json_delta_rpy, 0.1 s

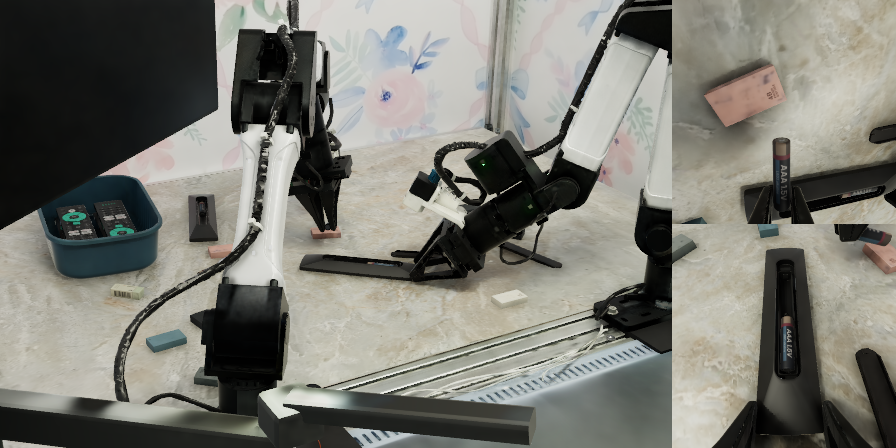R 228 -64 17, 50 60 -62, 77 -64 -1, 43. L 365 17 49, -13 -18 -97, -61 -76 22, 9. Camera -829 658 639, 80 -44 -40, -48 -88 1

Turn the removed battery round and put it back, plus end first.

{"right": {"grip": 0.36}, "left": {"position": {"x": -0.3, "y": 0.4, "z": 0.0}, "rotation": {"roll": 1.8, "pitch": 2.1, "yaw": 11.3}, "grip": 0.00}}
